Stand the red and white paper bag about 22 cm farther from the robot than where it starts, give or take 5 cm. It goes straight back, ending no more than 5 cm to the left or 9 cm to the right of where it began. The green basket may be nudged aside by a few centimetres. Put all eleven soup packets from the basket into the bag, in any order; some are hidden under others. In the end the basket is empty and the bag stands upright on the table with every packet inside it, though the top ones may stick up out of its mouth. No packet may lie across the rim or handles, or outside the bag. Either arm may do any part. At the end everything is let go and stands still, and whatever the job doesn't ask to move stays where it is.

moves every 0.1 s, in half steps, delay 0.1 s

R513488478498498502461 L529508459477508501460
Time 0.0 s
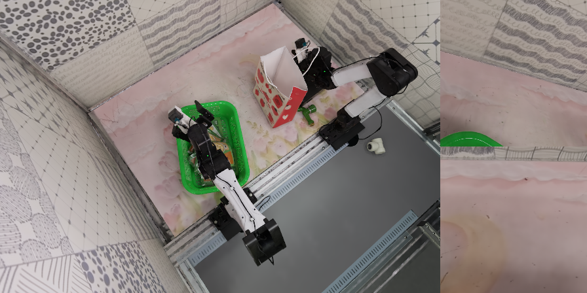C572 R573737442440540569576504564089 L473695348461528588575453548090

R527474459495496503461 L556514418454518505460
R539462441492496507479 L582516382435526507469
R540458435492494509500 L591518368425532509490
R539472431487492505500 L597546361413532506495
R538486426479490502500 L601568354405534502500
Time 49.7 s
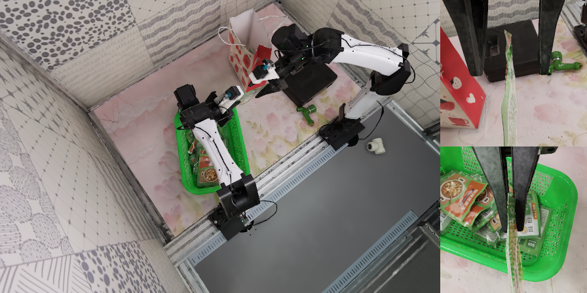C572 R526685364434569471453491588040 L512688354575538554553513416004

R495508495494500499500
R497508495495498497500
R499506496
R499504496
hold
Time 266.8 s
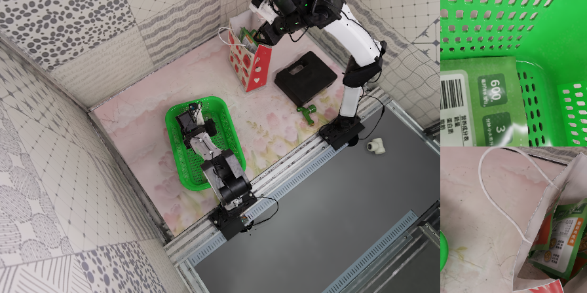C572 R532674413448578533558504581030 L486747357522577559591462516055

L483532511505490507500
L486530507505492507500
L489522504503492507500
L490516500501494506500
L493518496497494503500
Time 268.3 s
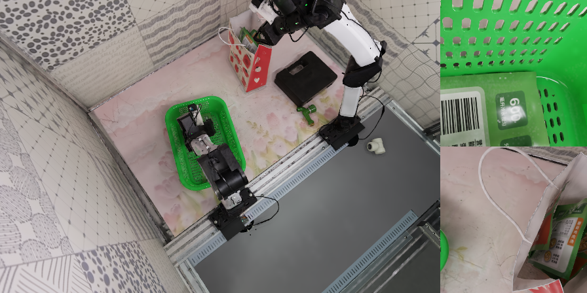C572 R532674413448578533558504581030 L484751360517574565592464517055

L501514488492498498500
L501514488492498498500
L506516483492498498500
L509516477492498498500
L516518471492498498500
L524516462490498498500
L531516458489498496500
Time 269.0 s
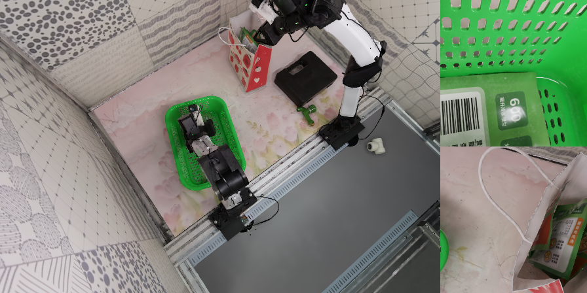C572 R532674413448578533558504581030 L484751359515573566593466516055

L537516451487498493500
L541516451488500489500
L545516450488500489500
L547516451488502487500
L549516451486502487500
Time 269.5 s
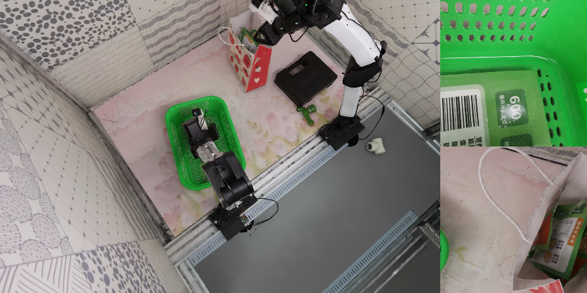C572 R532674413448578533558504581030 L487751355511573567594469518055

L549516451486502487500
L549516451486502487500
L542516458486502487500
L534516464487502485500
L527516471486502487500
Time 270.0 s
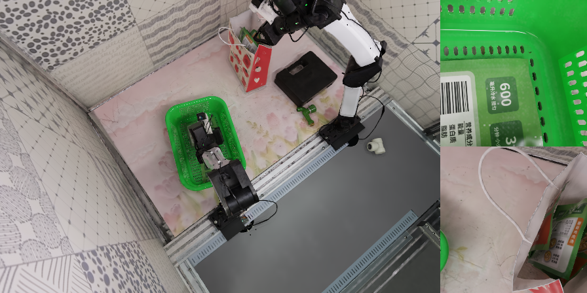C572 R532674413448578533558504581030 L492751351511574567594470518055

L526516473488502487500
L526514473488504487500
L526514473488504487500
L526514475488504487500
L523516476488504487500
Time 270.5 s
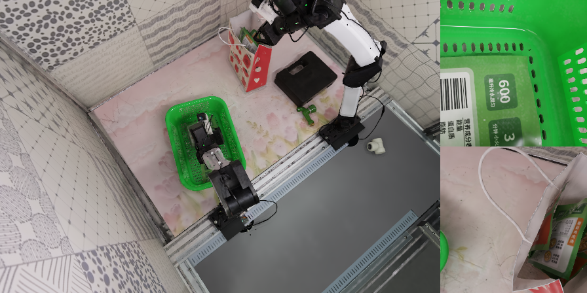C572 R532674413448578533558504581030 L492751350511574567593469519055

L521514480490504490500
L518514481490502490500
L516514483491502492500
L514514484491502492500
L511514486491502494500
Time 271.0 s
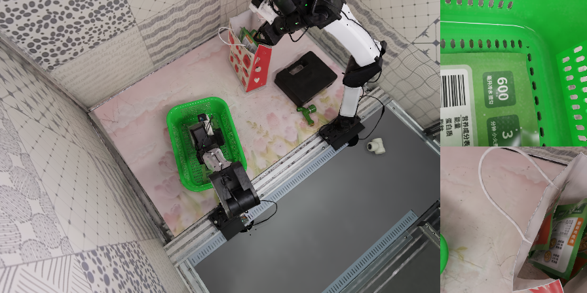C572 R532674413448578533558504581030 L493751349514574566593467518055

L511514488493502494500
L509514488493502494500
L509514488493502494500
L509514488493502494500
L509514488493500494500
L509514488493500494500
L509514488493502494500
L509514488493500494500
L509514488493500494500
L512518482493500494476
L515524479493502494476
L518522473493502496487
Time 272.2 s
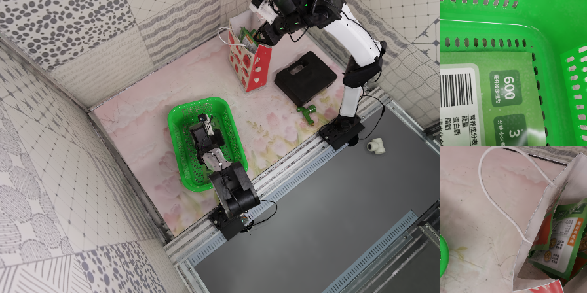C572 R532674413448578533558504581030 L494752349515575565592466518038

L518518471495502497500
L520518465492500498500
L518520465492500498500
L516520464492498500500
L514520464492498500500
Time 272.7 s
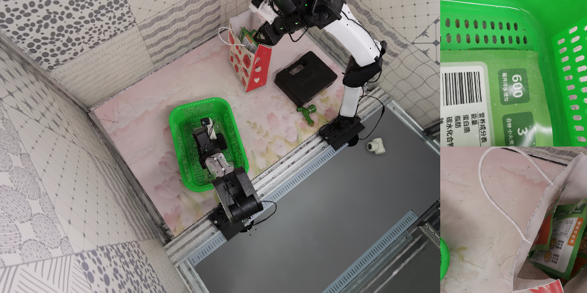C572 R532674413448578533558504581030 L497752345517573566592464516032

L511520470490498500500
L503520476489498502500
L499520484489498502500
L499520484489498502500
L499520484489498502500
L499520484489498502500
L499520484489496502500
L499520484489498502500
L499520484489498502500
L499520484489498502500
L499520484489498502500
L499518484489498502500
L499518484489498502500
L500496490489498502528
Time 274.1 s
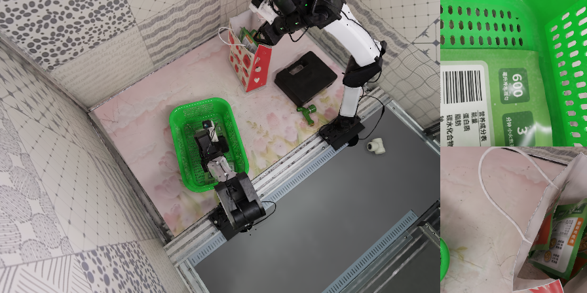C572 R532674413448578533558504581030 L499752343517573566592464516032

L499470494489498502528
L478456497487496503516
L451444508489494504500
L419438526495498505500
L395430543504502509500
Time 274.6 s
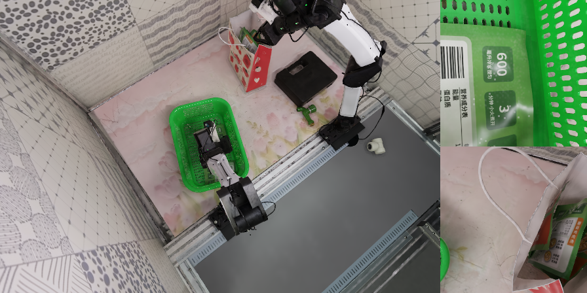C572 R532674413448578533558504581030 L501749338524580554589459521060

L384428553512510511500
L386428554516516512500
L386428554516518512500
L384430553516518512500
L410442546519516516500
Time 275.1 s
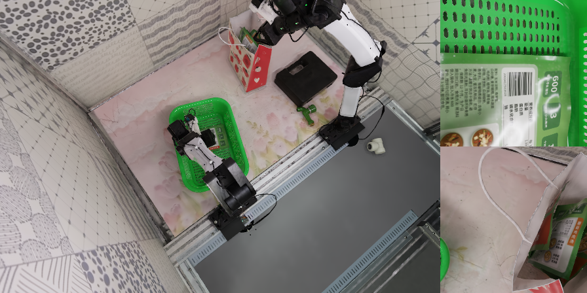C572 R532674413448578533558504581030 L484743341531583546585454526060

L439454538523514519500
L460464532522512521500
L459466538524508521500
L452464543528506524500
L449464546528504524500
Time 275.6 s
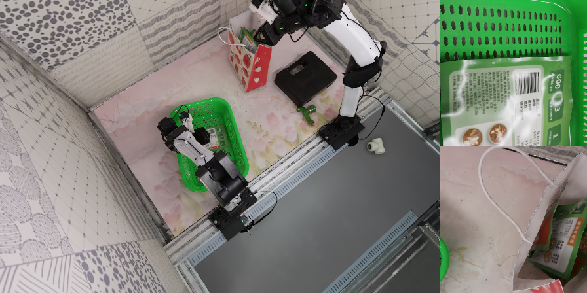C572 R532674413448578533558504581030 L481740341536583542585452523060

L450466545528502524500
L457472540522500521500
L467482530517500516500
L477486522512500513500
L485490515509500508500
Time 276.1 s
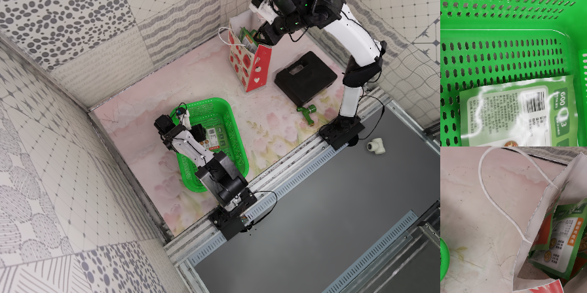C572 R532674413448578533558504581030 L476738345531582549588457517060

L490494508505500505500
L495496503
L498496502
hold
hold
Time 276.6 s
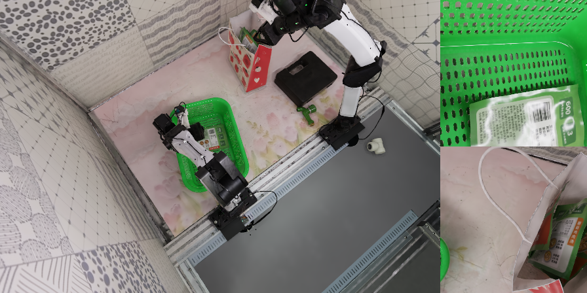C572 R532674413448578533558504581030 L474737346528581551590459516060

hold
hold
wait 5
L506524509499498504500
L508548520500498508500
L508564522500498508500
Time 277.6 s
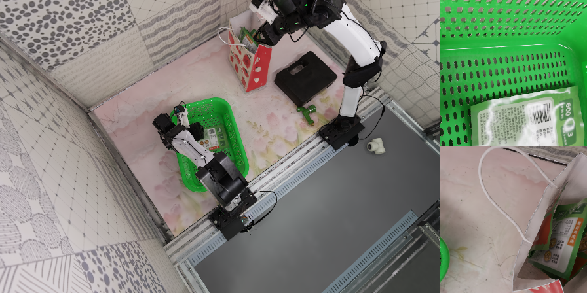C572 R532674413448578533558504581030 L474737347527581552590460515060

L508574520498498508500
L501572515499496506500
L498570508497496505500
L501558504
L505550505
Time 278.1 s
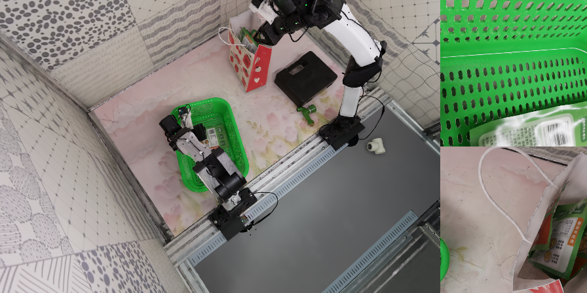C572 R532674413448578533558504581030 L476746350524581554592463515060

L514542503
L522536501494498499500
L527534500492498498500
L527530500492498498500
L527526500494498499500
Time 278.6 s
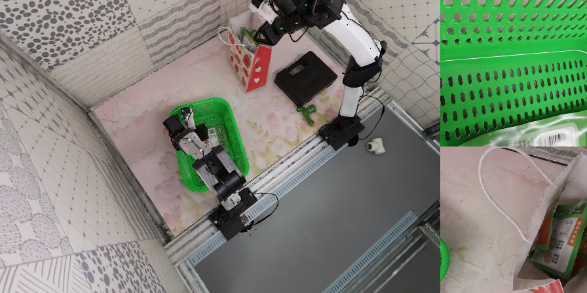C572 R532674413448578533558504581030 L478748351524581554592463514060

L525524499494496499500
L517522497494496501500
L511518496496496501500
L508518493496496501500
L506518491
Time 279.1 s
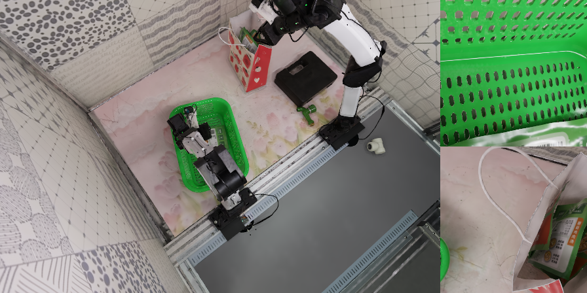C572 R532674413448578533558504581030 L481749352524581554592463514060

L506518491
L506518491494498501500
L506516493494498501500
L506512493
L503510495
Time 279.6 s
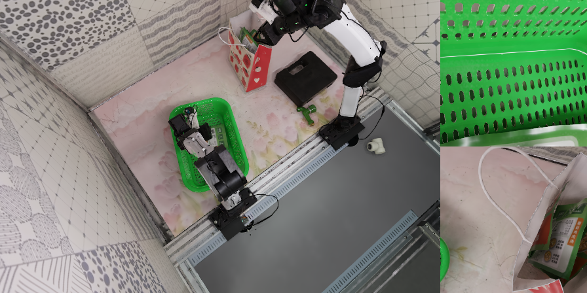C572 R532674413448578533558504581030 L481750352523581553592464516060

L503508495
L503506497
L503504497
L503504497
L503504497
L502504498
L502504498
L503504497
L502504498
L503504497
L502504498
L498494498
L497484497
L489472496
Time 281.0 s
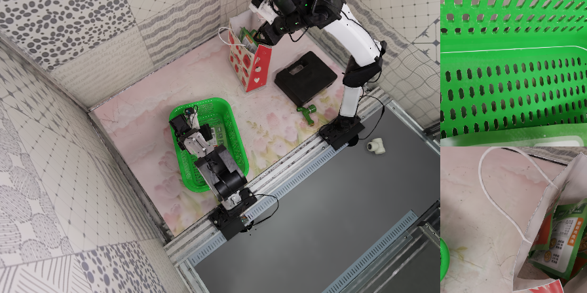C572 R532674413448578533558504581030 L481751352523582553592464516060

L480458496
L468448495
L456442497505502503500
L461448502509502506500
L474456509511504506500
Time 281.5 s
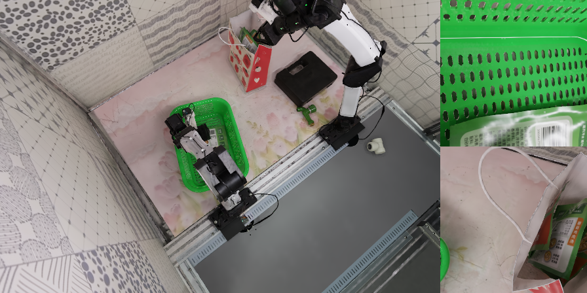C572 R532674413448578533558504581030 L479748349525584548591462519060

L487466512511504504500
L487466514513504505500
L484466517513504507500
L484464517515504507500
L484466517513502505500
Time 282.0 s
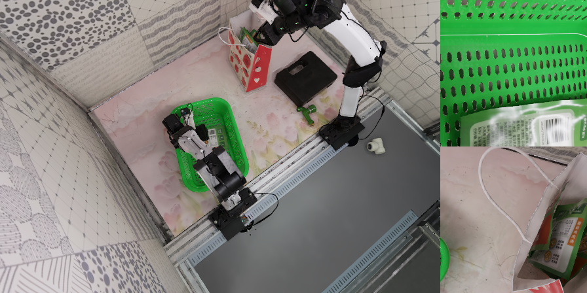C572 R532674413448578533558504581030 L478746348525584548591463519060

L489474512511502504500
L494486509508500502500
L499496504
hold
hold
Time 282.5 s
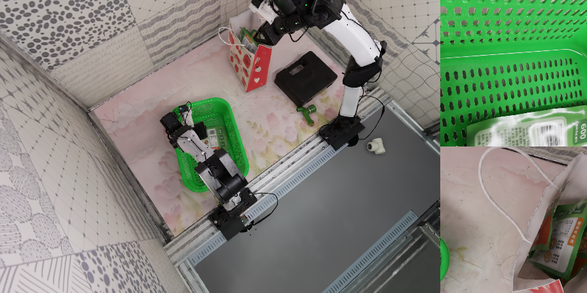C572 R532674413448578533558504581030 L477743350524582552592463516060

hold
hold
hold
L500504498
L501504496
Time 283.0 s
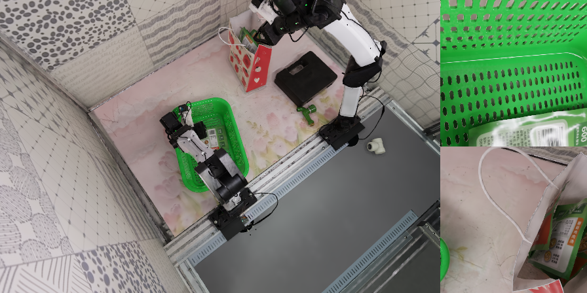C572 R532674413448578533558504581030 L476742351523582553592464515060

L503504497
L503504497
L503504497
L502502498
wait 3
L502512498498504500500
L502524500498508500500
L502532500498510500500
L502542500498512500500
L504544499498510500500
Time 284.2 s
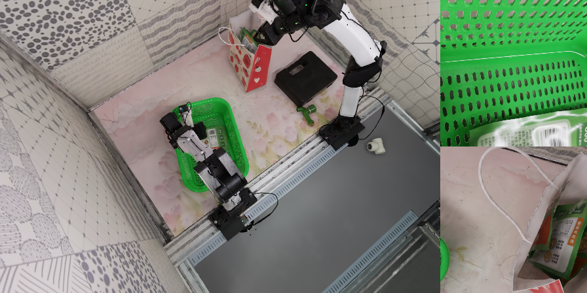C572 R532674413448578533558504581030 L476744350524582552592464514060

L502540500498508500500
L502536502
L499534504
L502530502
L502522500
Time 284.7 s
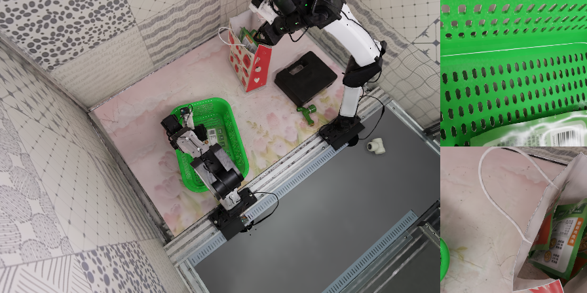C572 R532674413448578533558504581030 L476749350525582551592464513060

L502516502
L502514500
L502516500
L502516498
L502514498
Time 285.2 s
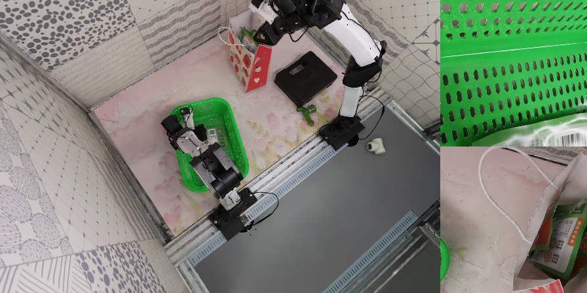C572 R532674413448578533558504581030 L476750351525582551593464512060

L502506500
hold
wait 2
L506500501
L510500502
L516500503
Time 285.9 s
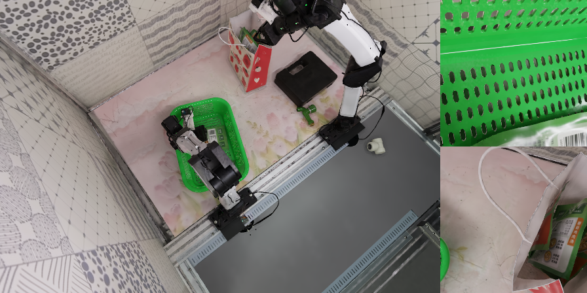C572 R532674413448578533558504581030 L477752350526582550593464511060

L518498502
L522498503
L526498501
L527496500
L527496498
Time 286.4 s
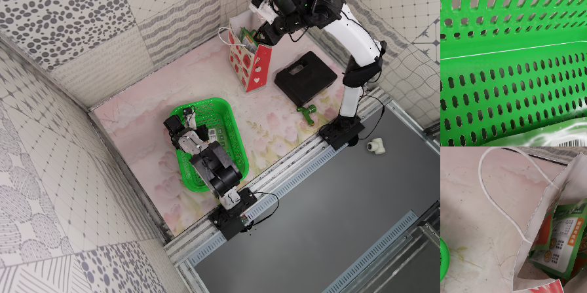C572 R532674413448578533558504581030 L478752352526581552593464509060

L519496496
L513498495
L509498494
L509498494
L509498494
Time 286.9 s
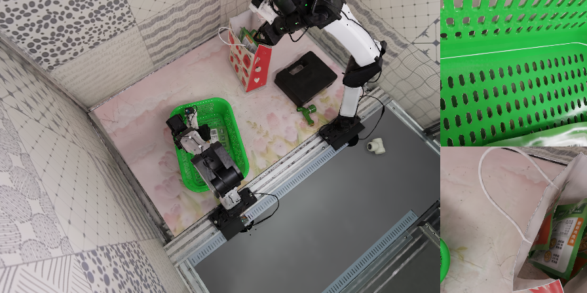C572 R532674413448578533558504581030 L480752352527581552593463510060

L509498494
L509498494
L505498495
L503496497
L501496496
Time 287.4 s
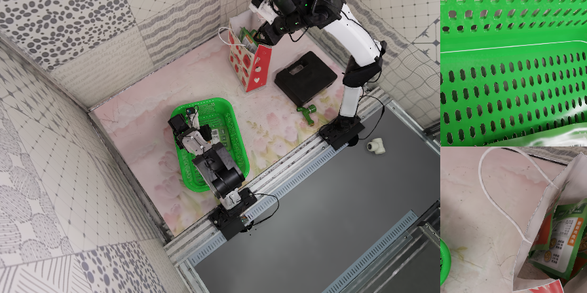C572 R532674413448578533558504581030 L481752352526582551593464511060

hold
hold
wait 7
L503492503
L508486502
L512478502
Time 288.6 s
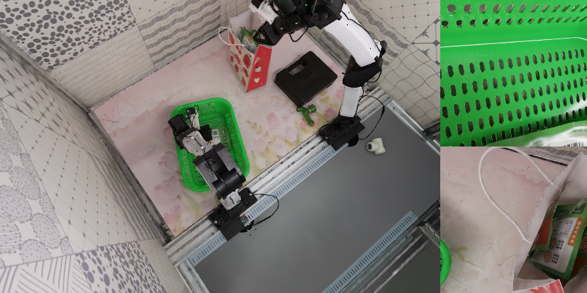C572 R532674413448578533558504581030 L482751351526582550592464512060

L514474501
L514468501501500496500
L514464501
L515458505500498492500
L516452510501500488500
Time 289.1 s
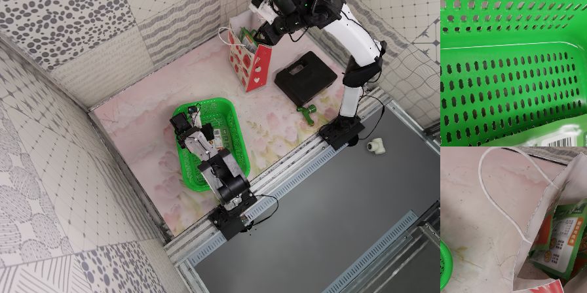C572 R532674413448578533558504581030 L484746351526582551593464511060

L518452512502500482500
L522452511503500478500
L527454510503500476500
L529454510505500475500
L523466509504500480500
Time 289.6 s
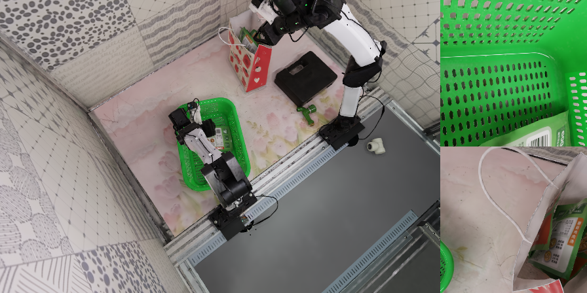C572 R532674413448578533558504581030 L486738352532579552589457511060

L517476508503502484500
L511484506502502490500
L509488506502502492500
L507490508503500495500
L505490507503500495500
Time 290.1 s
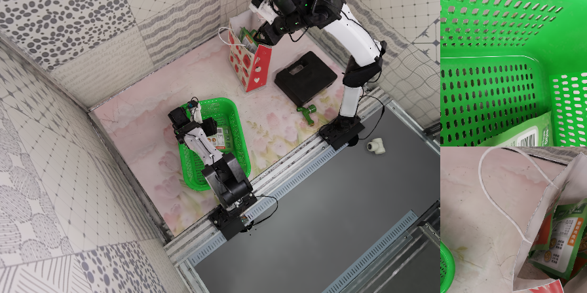C572 R532674413448578533558504581030 L488736352537577552587451511060

L503492507
L503492507
L501496504
hold
hold
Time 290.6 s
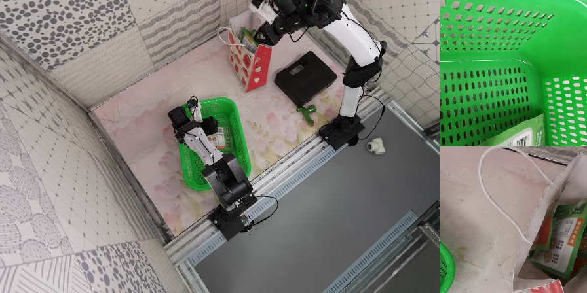C572 R532674413448578533558504581030 L489735353538576553586449510060

hold
L490502500503500484460
L482500500505502466460
L480502498505502466460
L483508494501502474479
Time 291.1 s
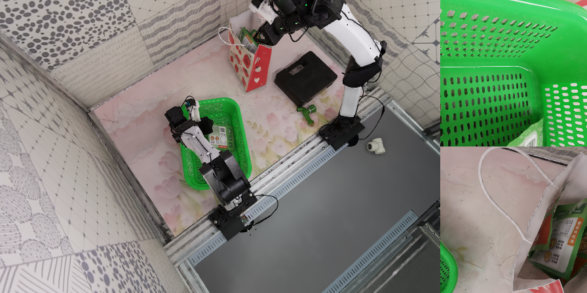C572 R532674413448578533558504581030 L487734354544571555581442510014

L500502492503504484492
L505496495502504488500
L495478493502502490500
L486462491500502492500
L478438489499500494500
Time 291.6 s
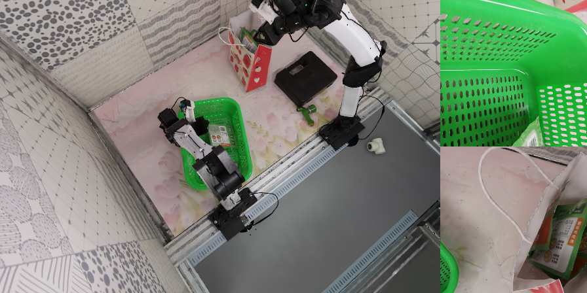C572 R532674413448578533558504581030 L485732354550566556577436507001

L477426485
L481418482495500495500
L486412479493502494500
L494442478493502492500
L501476476493502492500
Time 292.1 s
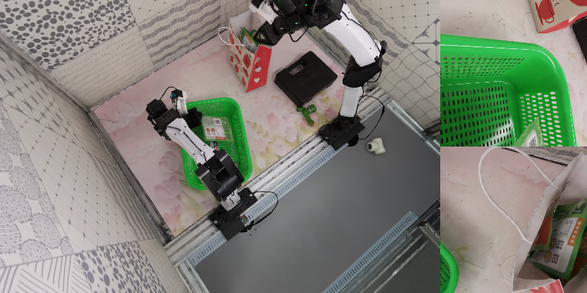C572 R532674413448578533558504581030 L480715355549565558577437506001

L507508475490500490500
L504514480491500492500
L499512485495500495500
L498512489
L498512491
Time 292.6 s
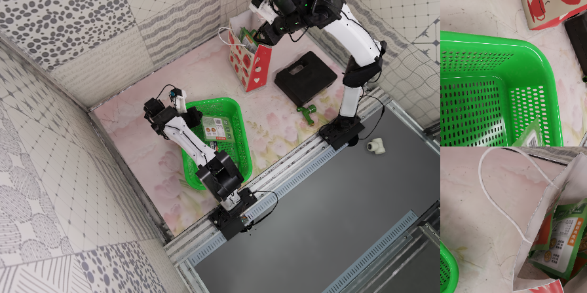C572 R532674413448578533558504581030 L480712353551565556576435507001

L499510494
L501510496
L500508498
L502504500
hold
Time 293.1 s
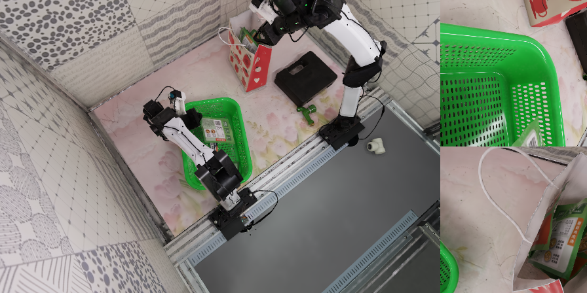C572 R532674413448578533558504581030 L480713352552565555575434507000

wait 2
R487504473511480496510 L497496526490488481500
R475510446524458491510 L494494550479478463500
R463510423537440487506 L487490573470468447500
R458492409545428491500 L491480582468464440500
R459478416550426496500 L497474581467462436500
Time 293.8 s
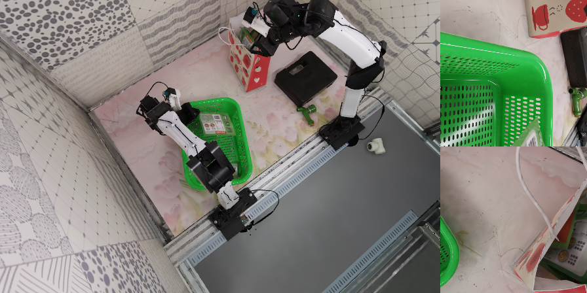C572 R528680405448581528541494591040 L477715359557562555561424521000

R461476422552426497500 L502470578465460433500
R461482424552428495500 L500472578464460431500
R459486422553426493500 L499474580462460431500
R459492422553426493500 L502476558472472449500
R459500422551426490500 L507480532482482468500
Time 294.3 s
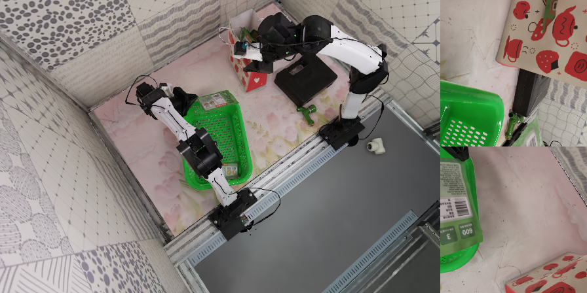C572 R519679388440577522494468595040 L475713374565549557522415548000

R455510421552426488500 L507480516493492484500
R451518420552426485500 L506482511497496493500
R462512447539446490500 L504484511
R479504473526468495500 L504486511
R499500496515486497500 L504488509
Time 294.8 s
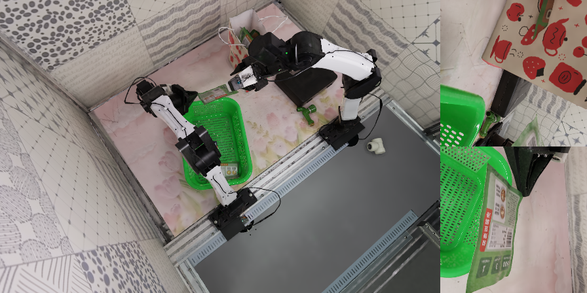C572 R510681373437576515454448572040 L475712377567546558510417555000

R502496500508494500500 L503494505
R502496500506496499500
R502496500
R502496500
R502496500
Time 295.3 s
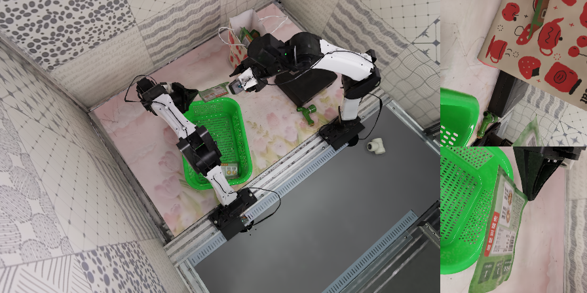C572 R510681373437576515451446568040 L476710377567546558510417554000

R500496498
R500496498
hold
R500504498
R500506498
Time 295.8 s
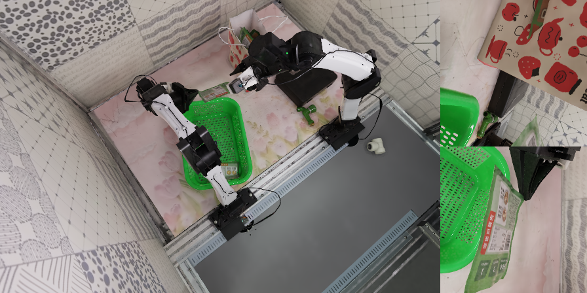C572 R510680373436576516451445567040 L476710377567546558510417554000

R498506498
R498506498
R498506500
R498504500
R498504500
R492512500502502498500 L502502500498498491500
R488518499504504499500 L504502499494494482500
R482524498506506499500 L504502499491492476500
R478528497508506502500 L507504497488490469500
R475528501508508502500 L507508495485490466500
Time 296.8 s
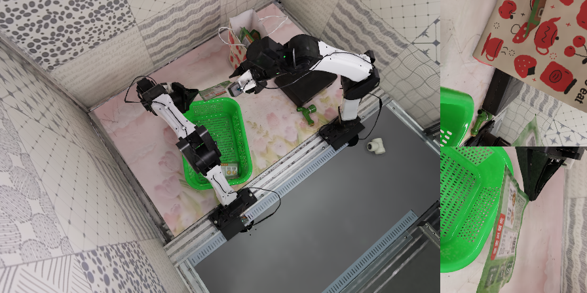C572 R509682372438577518450444566040 L476710378569543559505417555000

R473526502507508504500 L507510495483490464500
R479512504505508505500 L505510495486492470500
R485504505503508505500 L506508493488494479500
R489500504501506504500 L504506493491494486500
R491498504499506504500 L502506492492496488500
